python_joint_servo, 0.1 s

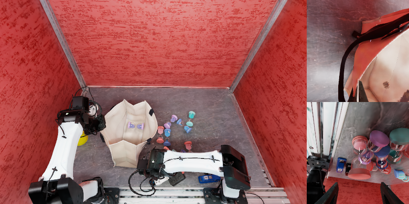R joints 80 107 82 -90 15 -33, 91 -70 123, 19 -44 -88, 90 44 -2, 65. L joints 9 71 67 -63 18 -12, 278 294 206, 40 -24 -88, 20 -92 34, 2. Camera -120 58 888, 63 -2 -77, 0 -100 2
right.servo_j([1.391, 1.863, 1.439, -1.573, 0.259, -0.584])
right.gripper.move(0.065)
left.servo_j([0.153, 1.235, 1.169, -1.100, 0.306, -0.201])
left.gripper.move(0.002)

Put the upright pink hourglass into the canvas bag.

right.servo_j([1.368, 1.850, 1.334, -1.471, 0.272, -0.579])
right.gripper.move(0.066)
left.gripper.move(0.000)
